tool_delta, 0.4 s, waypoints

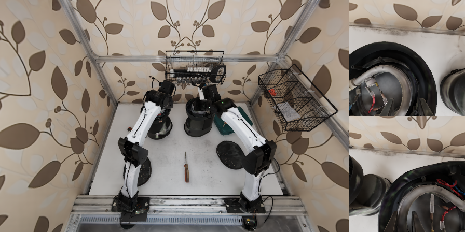R 116 632 576, -36 67 65, 93 29 22, 14. L -74 636 586, -6 78 62, 100 1 9, 28. Camera 909, -1 79 61, 100 2 0

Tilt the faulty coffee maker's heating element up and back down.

R487500512480491486486 L497500517500498501499
